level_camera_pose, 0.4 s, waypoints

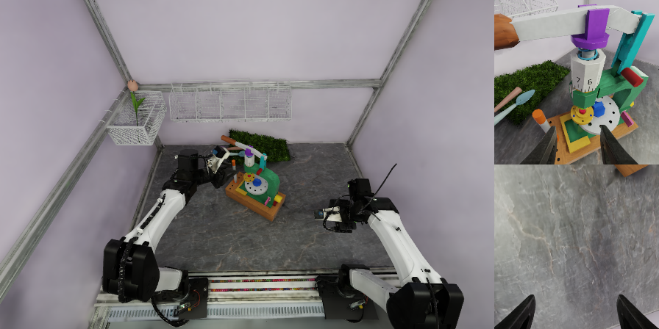R 335 757 340, -18 94 29, 0 -30 96, 76. L -66 622 481, 77 36 53, 58 -2 -82, 40. Camera 888, 0 78 63, 100 0 0
R584689335482594529500470596076 L484655370577536553558498418040

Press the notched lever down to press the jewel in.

L477640374559554560571501430022
